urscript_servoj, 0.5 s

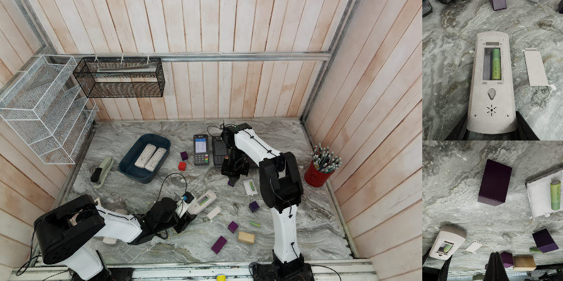R joints 21 119 98 -80 -9 35, 321 -157 77, -24 8 -97, -26 -96 -1, 0. L joints -52 95 24 32 -2 -2, 227 17 13, 50 -60 -63, -77 -64 0, 48. Camera -138 -68 891, 64 -1 -77, -2 -100 -1
servoj([0.3589, 2.0803, 1.7147, -1.3989, -0.1511, 0.6102]) # right
rq_move(255) # right
servoj([-0.9133, 1.6534, 0.4186, 0.5588, -0.0364, -0.0415]) # left
rq_move(122) # left

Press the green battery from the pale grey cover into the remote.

servoj([0.1992, 2.1367, 1.8177, -1.4930, -0.0221, 0.1039]) # right
rq_move(141) # left
